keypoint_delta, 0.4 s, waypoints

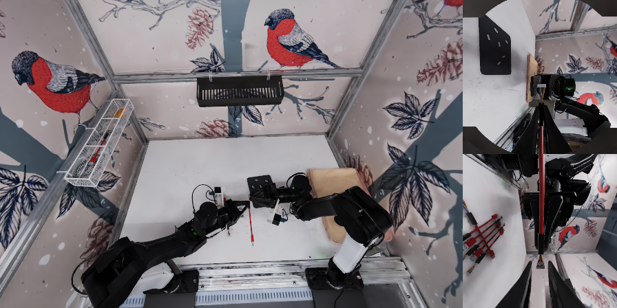R 77 713 363, -100 0 -6, 0 -100 2, 25. L 49 709 330, 83 19 53, 20 -98 3, 8. Camera 891, -1 77 64, 100 1 0

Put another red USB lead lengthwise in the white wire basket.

R512500498500504508500496508 L500500500498508500502492500
